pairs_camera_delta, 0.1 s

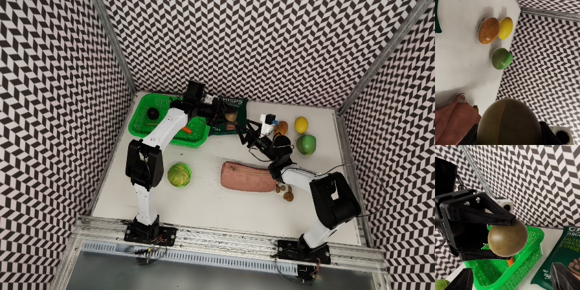R 105 -80 912, -67 -68 30, 64 -31 70, 66. L 51 -121 932, 89 11 45, 40 -66 -64, 47. Camera 978, 2 -51 -86

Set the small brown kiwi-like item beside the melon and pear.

R: position x=-22 y=-16 z=+7 rotation rx=-0.2 ry=+0.2 rz=+0.2 grip=+1 | L: grip=-45
